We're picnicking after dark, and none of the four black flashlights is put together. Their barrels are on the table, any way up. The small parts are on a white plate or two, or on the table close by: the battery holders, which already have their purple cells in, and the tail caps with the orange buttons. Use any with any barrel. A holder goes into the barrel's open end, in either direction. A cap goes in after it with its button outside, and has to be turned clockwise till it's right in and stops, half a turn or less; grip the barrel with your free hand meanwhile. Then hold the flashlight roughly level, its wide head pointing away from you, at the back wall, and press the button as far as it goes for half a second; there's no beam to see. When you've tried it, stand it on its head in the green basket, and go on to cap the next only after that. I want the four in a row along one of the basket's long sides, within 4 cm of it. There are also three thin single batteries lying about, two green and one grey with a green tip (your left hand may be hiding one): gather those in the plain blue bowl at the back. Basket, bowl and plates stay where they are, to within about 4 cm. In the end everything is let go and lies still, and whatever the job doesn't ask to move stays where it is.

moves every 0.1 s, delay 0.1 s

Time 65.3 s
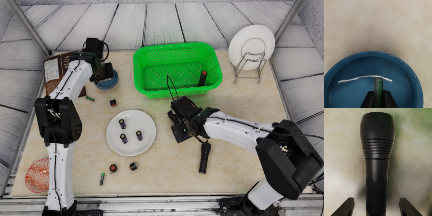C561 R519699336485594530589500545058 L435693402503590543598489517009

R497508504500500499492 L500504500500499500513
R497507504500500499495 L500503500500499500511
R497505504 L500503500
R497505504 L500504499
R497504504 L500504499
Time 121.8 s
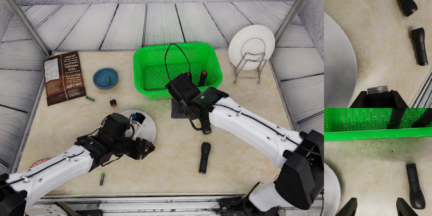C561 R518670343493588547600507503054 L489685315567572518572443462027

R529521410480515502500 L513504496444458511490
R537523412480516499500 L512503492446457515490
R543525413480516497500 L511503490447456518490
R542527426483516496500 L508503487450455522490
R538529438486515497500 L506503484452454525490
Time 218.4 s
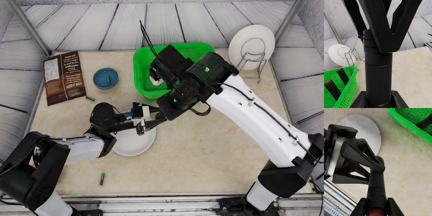C561 R504640328476595522585510553025 L501653331599497516516527405027

R496510501478574516490
R496510502478575516490
R500500500500500500490 L499499504502497499490
R500500500500500500490 L499498506502496499490
R500500501502495499490 L499497506503496499490
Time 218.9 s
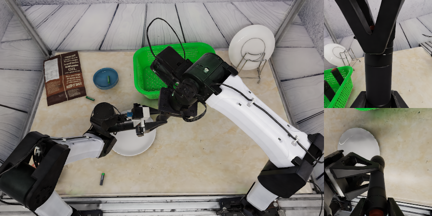C561 R503641327476595520597525498026 L501654330599497513514526404027

L500499503
R500501497
R501502497
R500504497495513501490
R499505498491524504490
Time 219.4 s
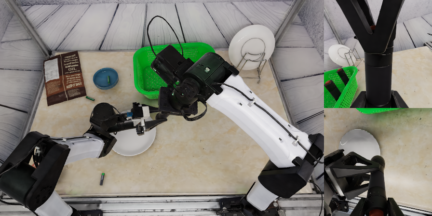C561 R503640328475594521597526500026 L501653331599497516516528405027

R499506499488538506490
R500500500500500500490 L499500502
R500500500500500500490 L499499505
R500500500501496499490 L499499504
R500501498
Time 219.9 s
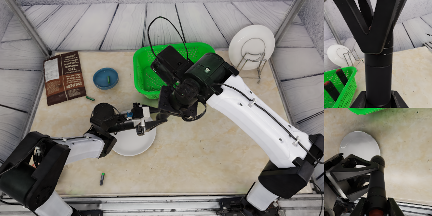C561 R503640328475595521596527489026 L501653331599496515516528405027

R500502498
R500502498
R500502498499499499525
R500502498499499499525
R500502498499499499522
L501504497498502501490
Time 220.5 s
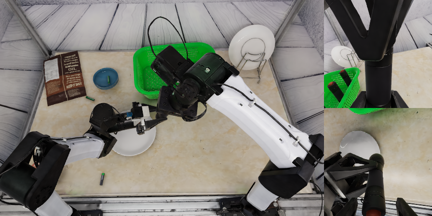C561 R504640327476595520596527490050 L501652332598495518519530406027

L501505497497503501490
L501505497497503501490
R501494500502500502500 L501505497497503501490
R503487498503500503500 L501504497498502501490
R505474495509494506500 L500497501506502501490
R507462492514489508500 L500491505514501501490
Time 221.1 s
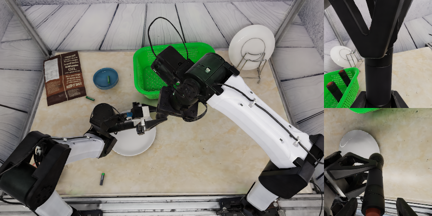C561 R504639327475594521596528491050 L501653331599495516517529406026

R507457490523476507500 L498476512531501501490
R503460491530465504500 L496463519546500501490
R498468493536456498500 L492452521558498501490
R493472496541451495500 L491449520563497501490
R491474498545451492487 L491449514565497502490
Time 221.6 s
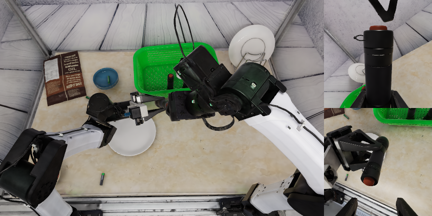C561 R508626321459585535589527537050 L500639338599488511516572432026

R492473499548451490486 L491449512565497501490
R492472499550452489492 L497459504554498501490
R492472499552454488500 L502469497544500500490
R492475499553456486500 L506486494527501501490
R491477498554457484500 L506494495515501500490
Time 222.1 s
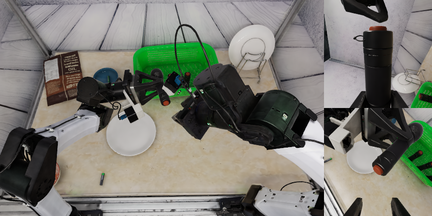C561 R510621317446570547550482585037 L499624340598482501518598489026

R491479499555459483500 L505499498507500500490
R490482498556461482500 L505499499503499500490
R490486497557463481500 L503499501
R489487497558464480500 L502499502
R488490497558466479500 L502499502
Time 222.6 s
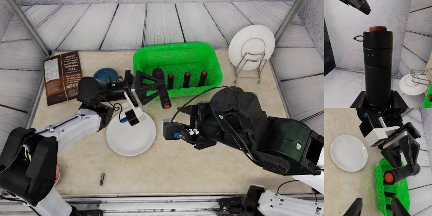C561 R509622313437557553500431573037 L499624339598483499517598496026

R487492497558467479500 L502499502
R484492500553471482500 L502498502
R482491503548474485500 L501498503
R483488508535483491500 L500497503
R487488511524490496500 L499496502
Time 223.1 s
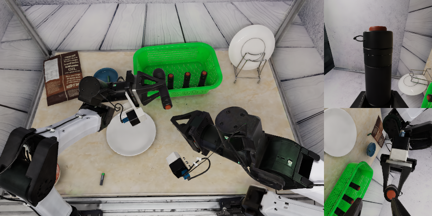C561 R506626312430544556454412512037 L500625339599483500517598495026

R490486509515495501500 L499496501
R492488506509497503500 L499496500
R493491505505498503500 L499496499
R494492504503499503500 L499496499
R495493504502499504500 L499496499
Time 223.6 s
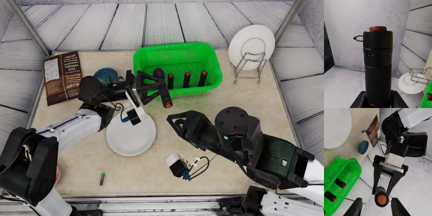C561 R505624313428540557451413500037 L500624340599483501517598494026

R495492503502500504500 L500496499
R496493503502500504500 L500497499
R497496502 L500497499
R498498501 L500498498
L500498499
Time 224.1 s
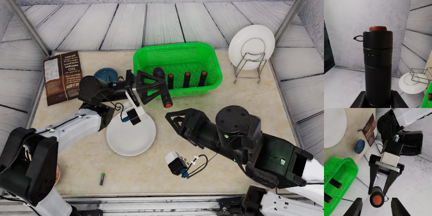C561 R504622314427536558455411498037 L500624340599483501517598495026

L500499499
hold
hold
R498500504500499501464
R496499509500498502464
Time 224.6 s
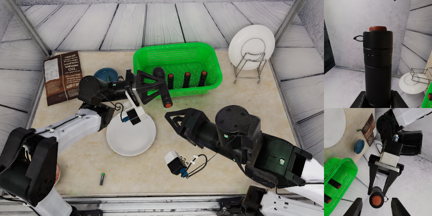C561 R504622314427536558455411498015 L500624340599483501517598495026

R497501514500499501486
R499502516500500499500
R500501510
R500499505
R499495500
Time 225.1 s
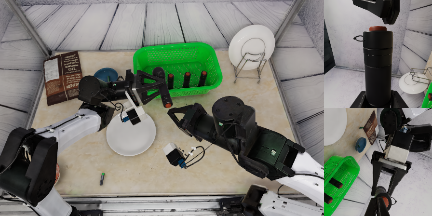C561 R504624320428538558454411500000 L500624339598483501517598495026

R499495499
R500495499
R500495500
R500495500 L501500498500501500490
R500495500 L503500497
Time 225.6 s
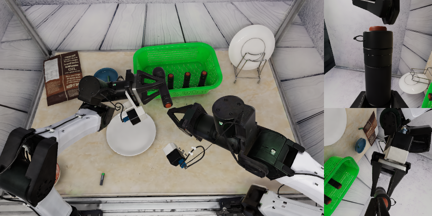C561 R503624320427537557454411499000 L500624339598483501517598495026

R501495500 L507500493500503500490
R501495501501501501500 L510500489500504500490
R503494506502504501500 L511500482502508501490
R505493511503507501500 L513499474504511501490
R507494515504509500500 L514499466507515502490
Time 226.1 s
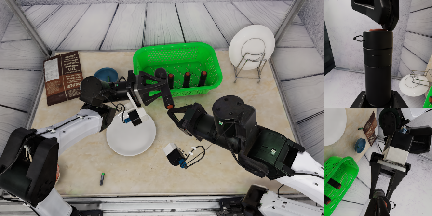C561 R503624320427537558454411499000 L502623338598482499518598495026

R508496519504510500500 L515499459508518503490
R507498519503510500500 L515500459508518504490
R507499518503510500500 L516500458508518504490
R507499518503510500500 L516500458508518504490
R507499518503510500500 L515500458508518504490
R507499519503510500500 L515500459508518504490
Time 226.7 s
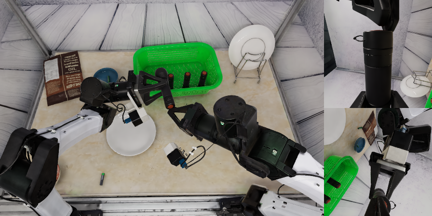C561 R504623320427537558454411498000 L502623338598481499519598495026

R506499519503510500500 L515500459508518504490
R506499519503510500500 L515500459508518504490
R506499519503510500500 L515500459508518504490
R506499519503510500500 L515500459508518504490
R506499519503510500500 L515500459508518504490
R506499519503510500500 L515500459508518504490
R506499519503510500500 L515500459508518504490
R506499519503510500500 L515500459508518504490
R506499519503510500500 L515500459508518504490
R506499519503510500500 L515500459508518504490
R504500515502508499500 L513500465507515503490
R503501511501505499500 L512500471506513503490
R500501505500503500540 L506501484503507502490
R498500500500500500540 L500501496501502501490
R498498500500500501538 L496503502500500501490
R496493501502500503513 L493507507499499502490
R492491508502499504507 L494507505
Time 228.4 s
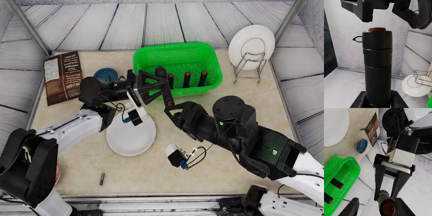C561 R504624319427538557453412499052 L501622338598481500519598496026

R488491513502498505500 L495507504
R486496525502498503500 L497507504
R485500533 L497507504
R488503531501500500500 L498507503
R491504525500500499500 L498507503
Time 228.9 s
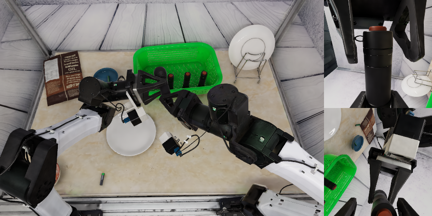C561 R501624329427536558455411499052 L501622338598481499519598496026

R494501512500499500494 L498506503
R497498505501499500494 L499506503
R498498500501499500491 L500505503
R498499499500499500494 L501504502
R498500499 L501504502
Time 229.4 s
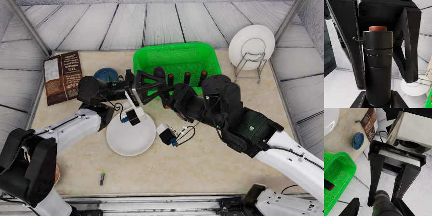C561 R499625333427536558454411499043 L500623338598482499518598496026

L501503502
L501503502
L501503502
R499501500500500500494 L501503502
R499501500500500500494 L500502501
hold
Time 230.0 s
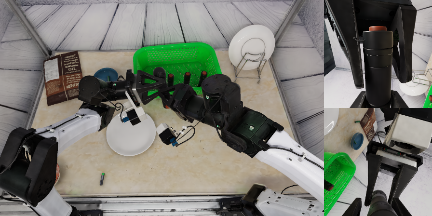C561 R499624333427536558454411499037 L500623339599483499517598495026

hold
hold
hold
R500500500500500500465
R500500500500501500465
R501503500499501499474
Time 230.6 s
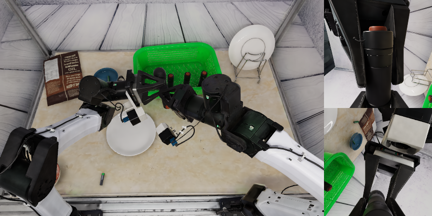C561 R499624333427536558455411498027 L500624339599483499517598495026

R502503501499501499474
R501502500499501499474
R501502500 L500499500500499499522
R501502500 L500499500500499499522
R501502500 L500499500500499499520
R500496500
R500496500
